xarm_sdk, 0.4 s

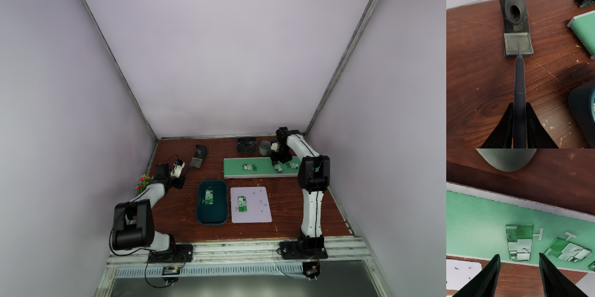R 450 -286 70, 1 0 -100, 21 -98 0, 55. L 362 292 77, 60 -25 -76, -37 -93 2, 16. Camera -106 35 898, 64 1 -77, -2 -100 -3
right.set_servo_cartesian([449.5, -286.3, 69.9, 179.9, -0.3, 12.3])
right.set_gripper_position(542)
left.set_servo_cartesian([362.5, 291.6, 76.8, 178.8, -40.8, -21.1])
left.set_gripper_position(160)

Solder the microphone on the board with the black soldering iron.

right.set_servo_cartesian([449.7, -286.1, 70.0, 179.9, -0.3, 12.2])
right.set_gripper_position(555)
left.set_servo_cartesian([382.9, 291.6, 101.1, 181.8, -46.0, -23.1])
left.set_gripper_position(0)
